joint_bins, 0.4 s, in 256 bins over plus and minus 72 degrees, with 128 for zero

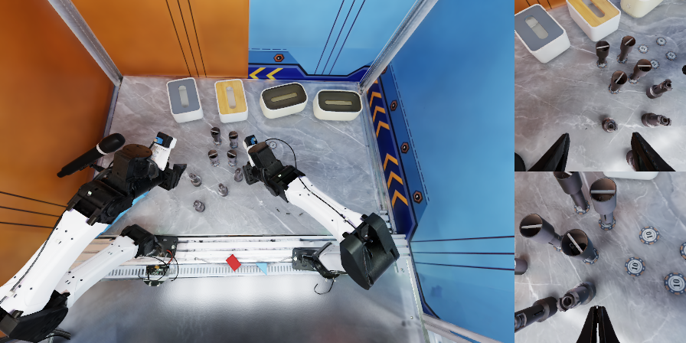R joints 44 92 59 -21 -1 15, 295 -21 113, 43 43 -80, 52 -83 -17, 4. L joints -24 50 51 -46 -3 -3, 242 205 214, 66 -24 -71, -34 -94 0, 59. Camera 15 -35 849, 34 -2 -94, 9 -99 5

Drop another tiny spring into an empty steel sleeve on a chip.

136 147 127 174 127 110 0 128 128 128 128 128 128 164
